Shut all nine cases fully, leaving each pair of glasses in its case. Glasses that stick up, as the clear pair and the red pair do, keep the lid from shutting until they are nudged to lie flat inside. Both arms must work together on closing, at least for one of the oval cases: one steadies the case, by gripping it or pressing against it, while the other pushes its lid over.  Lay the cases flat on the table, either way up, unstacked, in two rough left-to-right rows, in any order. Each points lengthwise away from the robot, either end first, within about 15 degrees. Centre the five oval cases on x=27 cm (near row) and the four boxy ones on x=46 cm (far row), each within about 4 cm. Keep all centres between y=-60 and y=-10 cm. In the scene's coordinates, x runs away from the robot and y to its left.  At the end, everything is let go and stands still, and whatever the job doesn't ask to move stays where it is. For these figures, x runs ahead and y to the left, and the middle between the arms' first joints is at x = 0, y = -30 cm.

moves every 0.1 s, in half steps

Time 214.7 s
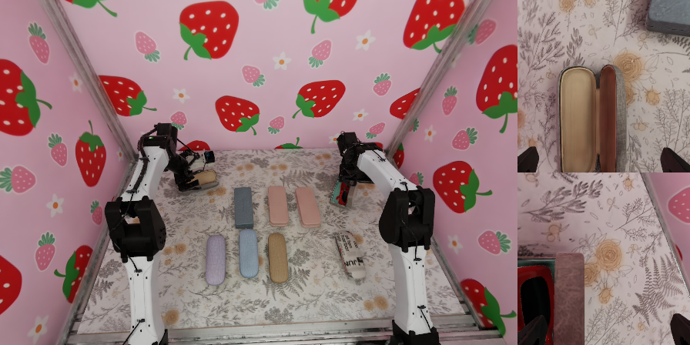C549 R605684401555579529582457461095 L448677395531590532531523408095

R495500511
R495500511
R495500509
R495502507
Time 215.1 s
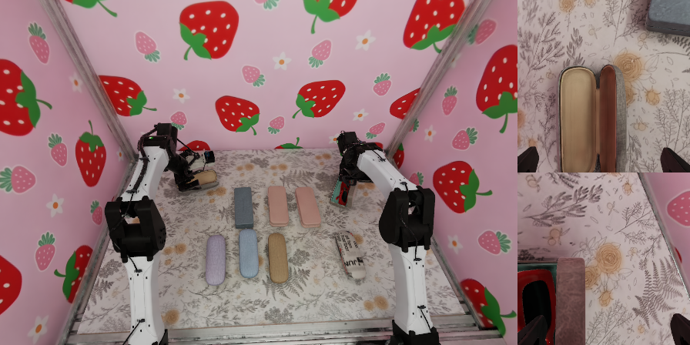C549 R605684402555578530581457461095 L448677395531590532531523408095

R494502505
R496504502
R498506500
R500506498
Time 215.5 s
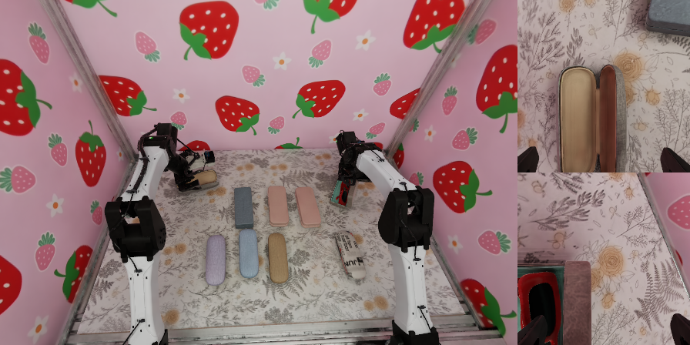C549 R604683403555577531582457461095 L448677395531590532531523408095

R502506498
R502504498
R502504498
R502502498
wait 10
R500506498
R498508500
R494514503500496500500
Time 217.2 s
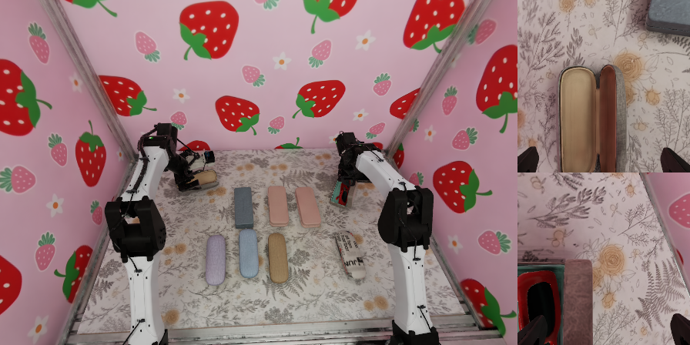C549 R604685402555577531582457461095 L448677395531590532531523408095

R492518505
R489520507
R483514514504496502500
R481514516506496501500
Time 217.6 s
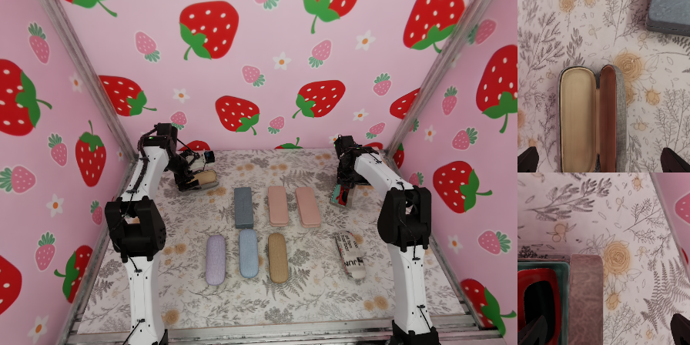C549 R604688402556578530582456463095 L448677395531590532531523408095

R479518514
R481514512
R485508509
R487506507
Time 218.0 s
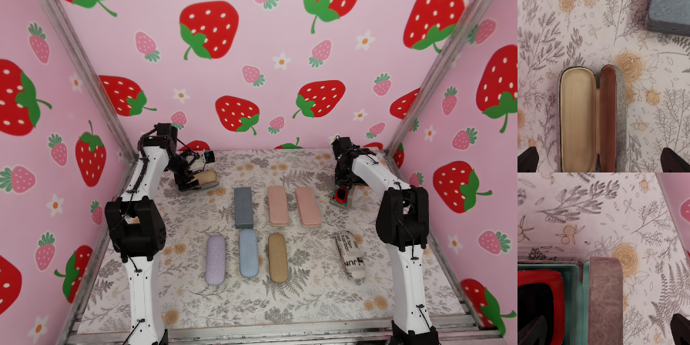C549 R602690403555577532582456463095 L448677395531590532531523408095

R488504505
R488494503
R490484503
R484474499505500510500
R478464496507500515500
R465464487515500529500
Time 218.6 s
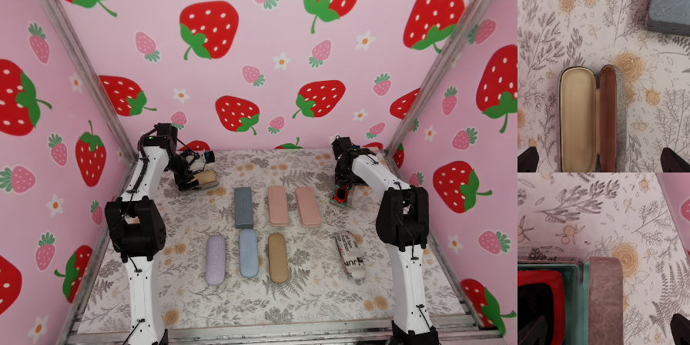C549 R602690403555577532582457462095 L448677395531590532531523408095

R454464478520498542500
R456462482518498539500
R455462494522498540500
R458464506526500538500
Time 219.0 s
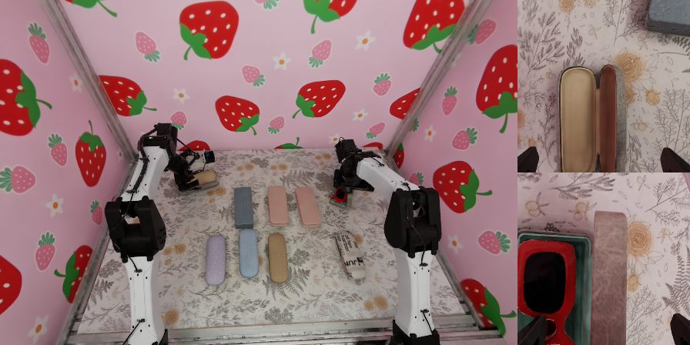C549 R598690398544584534587470462095 L448677395531590532531523408095

R462464499525500536500
R462460501525500534500
R471458511523500528500
R473456513522500526495
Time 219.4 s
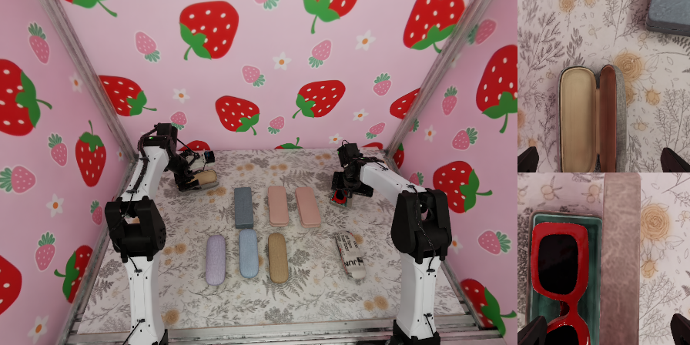C549 R595692395534586537590481461094 L448677395531590532531523408095

R473454513524502526495
R472452507525502528500
R477448510524502524500
R479446516522502520500
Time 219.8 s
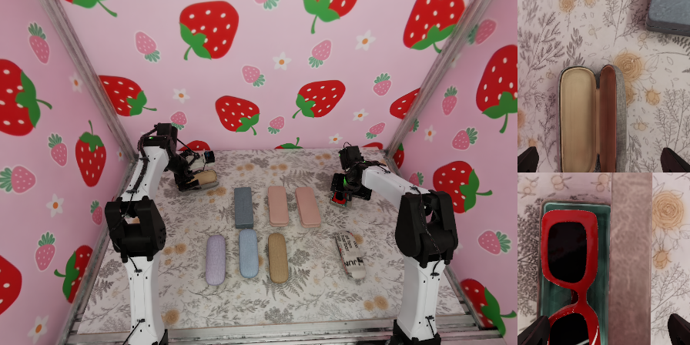C549 R592693393528588539591489460091 L448677395531590532531523408095

R482446520522500518500
R486450517519500514500
R487450515517500512500
R490448517517502510500
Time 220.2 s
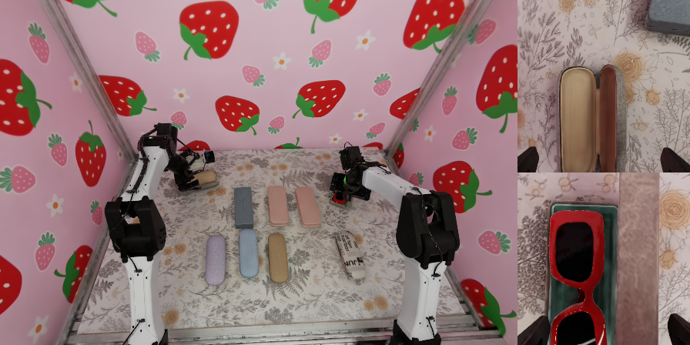C549 R591692394525588541591492460091 L448677395531590532531523408095

R491448517517502510500
R491452515515502509500
R495468511511500507500
R499490506
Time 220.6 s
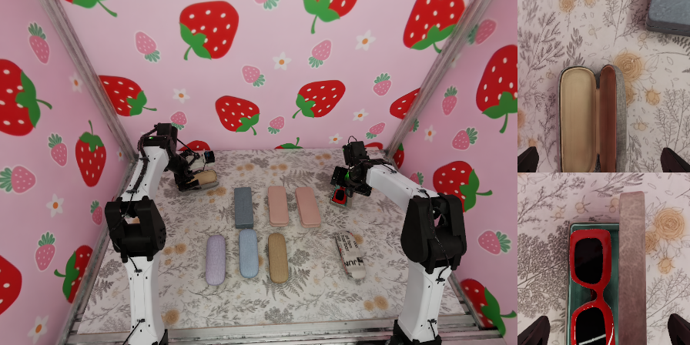C549 R590685396522585547591499459091 L448677395531590532531523408095

R500504502
R502508500
R500508498
R500508498
R500506498
R500508498
R500506498
R500506498
R502506498
R502506500
R502506498
R500506498
R500506498
R500506498
R502506498
R502506500
R502506500
R500506500
R496506502
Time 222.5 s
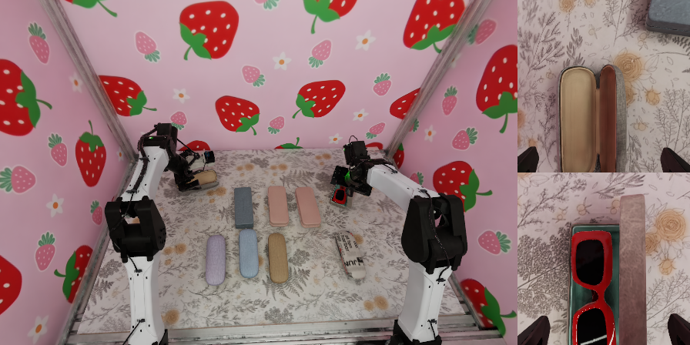C549 R590685396521585547591500459091 L448677395531590532531523408095

R492508505
R479510512
R468508519
R454504526502502500480
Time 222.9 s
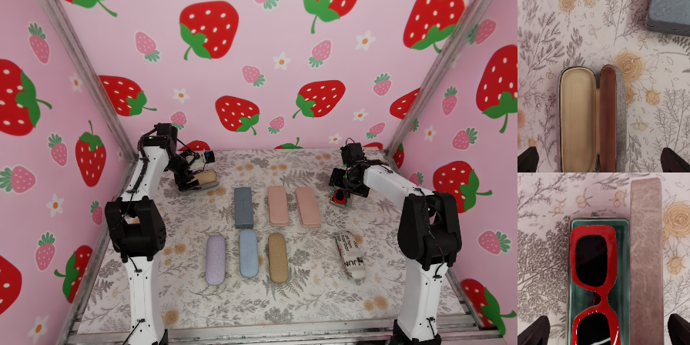C549 R588689397522586545591499459086 L448677395531590532531523408095

R444498529504502500480
R454494524504502500465
R463496517504502500475
R481498508498502502483
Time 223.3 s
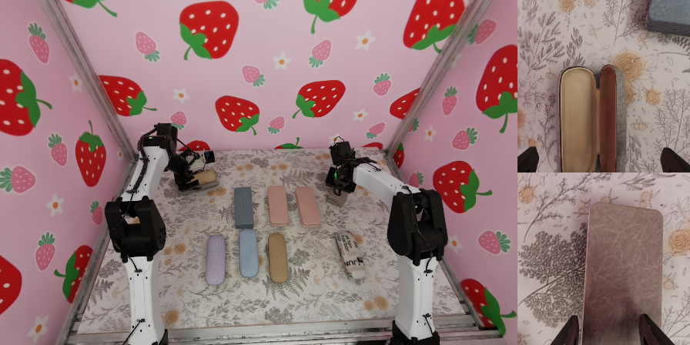C549 R582691400522586546591498459046 L448677395531590532531523408095

R494494505496502502495
R512488505491502507500
R522488504485502509500
R526490502483500512500
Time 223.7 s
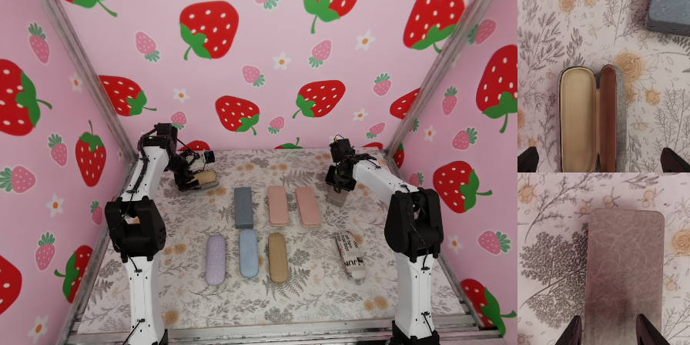C549 R582690401521588543591499459042 L448677395531590532531523408095

R520496494485500507500
R511500487483498508540
R505498489485496507540
R503496494485496507523
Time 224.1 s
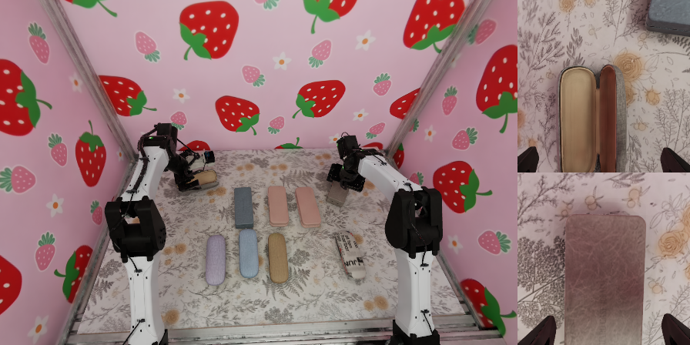C549 R587691401518591536590499457082 L448677395531590532531523408095

R509494493485496507500
R515494493485496507500
R513496491486496505500
R505496489490496505500
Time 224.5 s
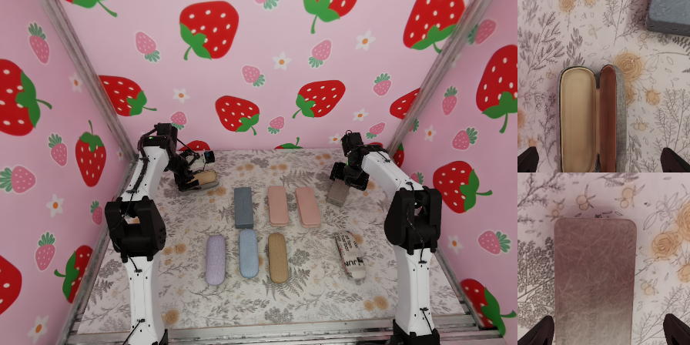C549 R590690401516594532590499457084 L448677395531590532531523408095

R495496492492496503500
R491494495496496502500
R492492499
R492492499
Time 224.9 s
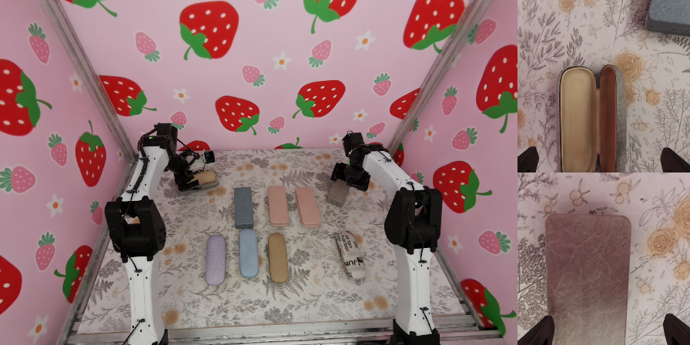C549 R590691400515594530590499457084 L448677395531590532531523408095

R492492499
R494494501
R496496500
R496496500
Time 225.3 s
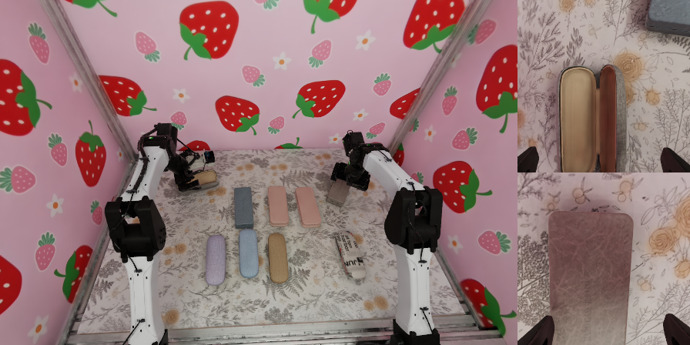C549 R590690400515595529591499458084 L448677395531590532531523408095

R496496502
hold
hold
hold
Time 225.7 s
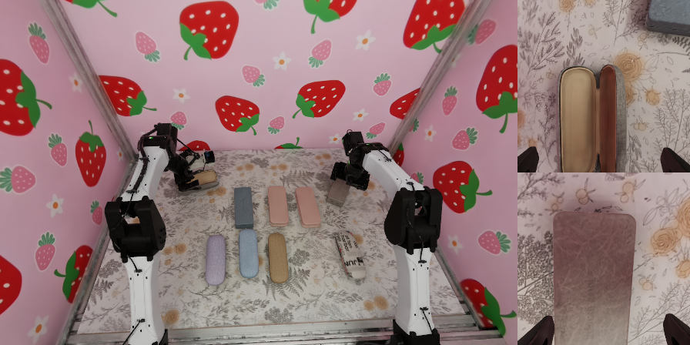C549 R589690400514594530591499458084 L448677395531590532531523408095

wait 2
R496504504500502500500
R493508507500504500500
R487524509500508500500
R483542510498510500500
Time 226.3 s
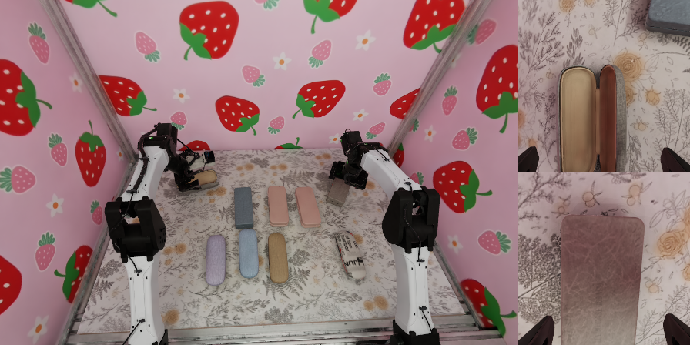C549 R588691401514594530591500458084 L448677395531590532531523408095

R489558507498510500500
R495562509500510498500
R503550508502508498500
R507542505504508498500
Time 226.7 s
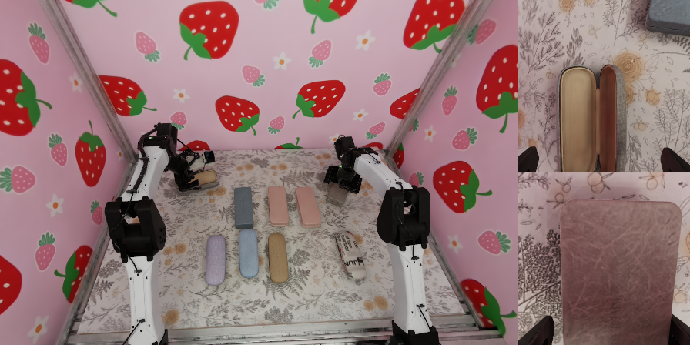C549 R585698402514595528590500456084 L448677395531590532531523408095

R508532501502506498500
R508524499502506498500
R508514501502506496460
R508514499500506496460
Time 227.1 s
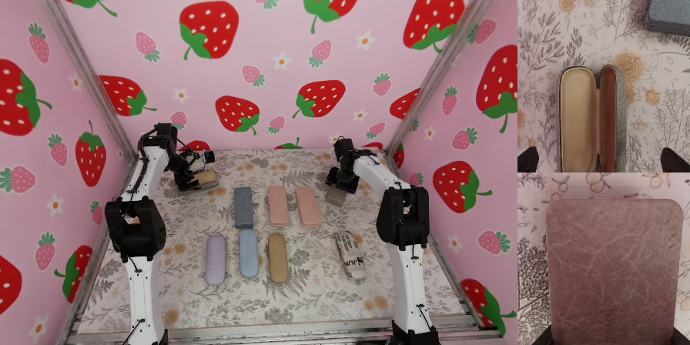C549 R586700403514595529590500456066 L448677395531590532531523408095

R506514497500504498478
R508514497500504498479
R508514497500504498479
R508514497
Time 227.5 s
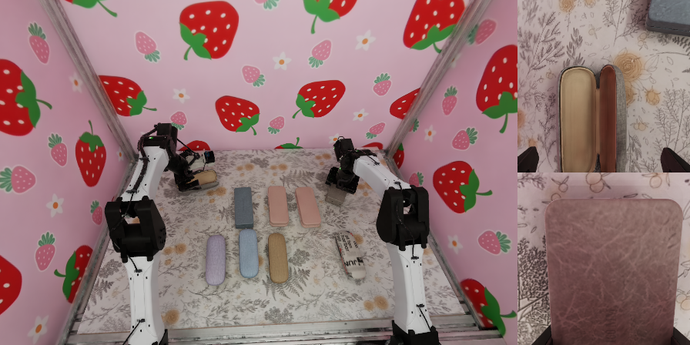C549 R585700403514595529590500455066 L448677395531590532531523408095

R508514497
R508508497
R508500497
R505484491500500498490
R505470488500498498490
R500462474498486498490
R494452458498476498490
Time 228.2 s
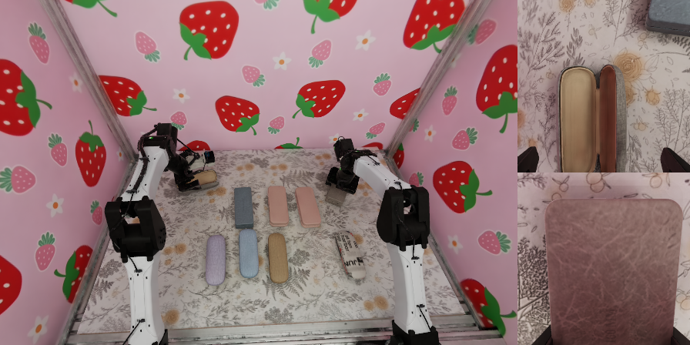C549 R586700402514595529590500457066 L448677395531590532531523408095

R488454439498460498490
R480456432500448500490
R472460434506442503490
R466462441509438505490
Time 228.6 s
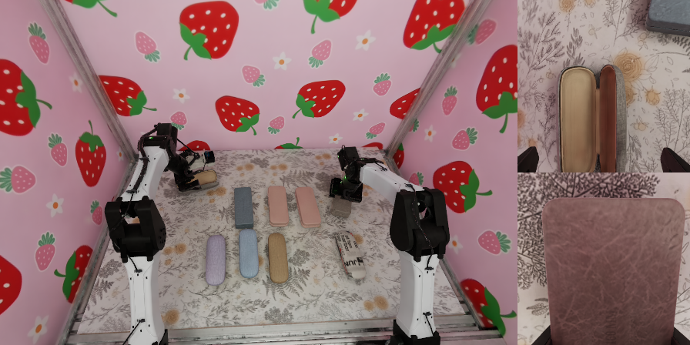C549 R585699388510596526597497477066 L448677395531590532531523408095

R471462471512454505490
R472474482512460505490
R475484490514464505490
R479484490512470505490
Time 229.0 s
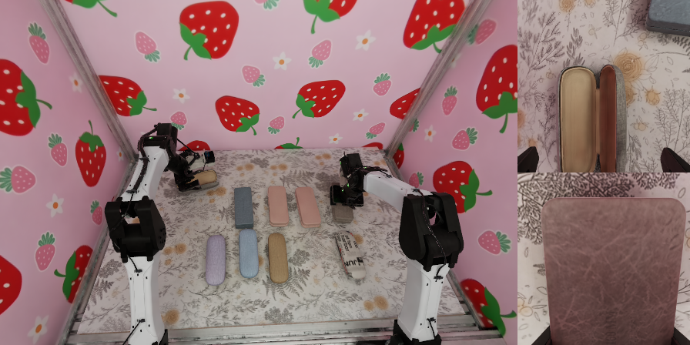C549 R583699384504595530600498494066 L448677395531590532531523408095

R481494490509476505504
R483504491504484504500
R487512489502488504500
R489512489500490504490
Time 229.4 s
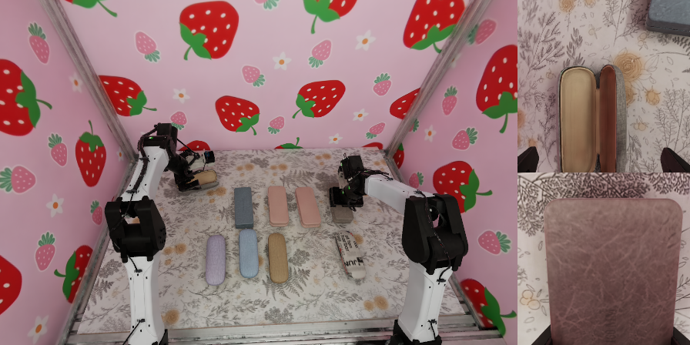C549 R582700384501594534600499500066 L448677395531590532531523408095

R489514487498492502490
R491516487498492502490
R491516487496494502504
R491516487496494502500
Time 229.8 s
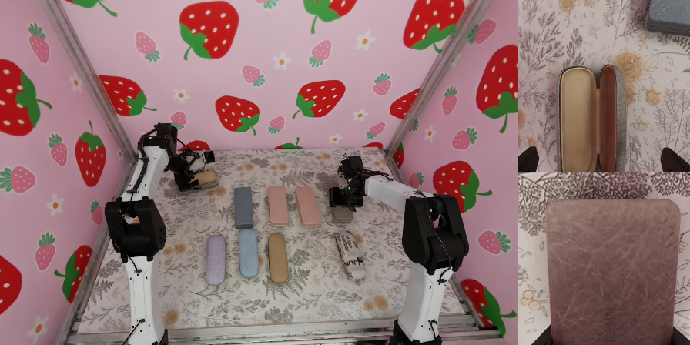C549 R581700384501594534600499500066 L448677395531590532531523408095

R493516487496494502520
R497516486496494502520
R495504488496494502513
R493488495498494502500
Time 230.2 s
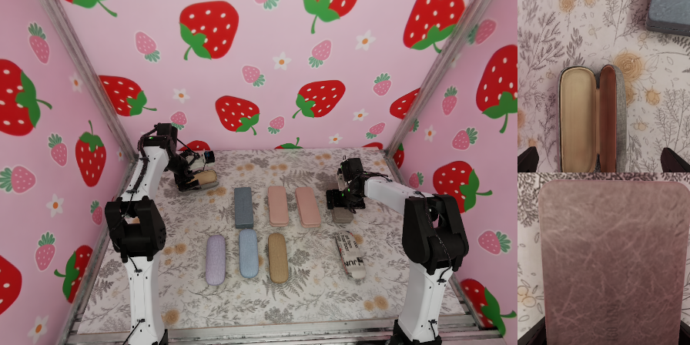C549 R581701383501594533600499501085 L448677395531590532531523408095

R494488497
R494488499
R494486501
R494486501
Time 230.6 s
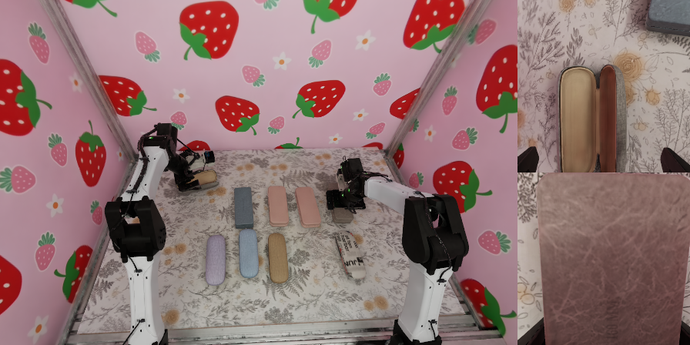C549 R582701382501595532600498502085 L448677395531590532531523408095

R494486503
R494486503
R494486503
R496486504
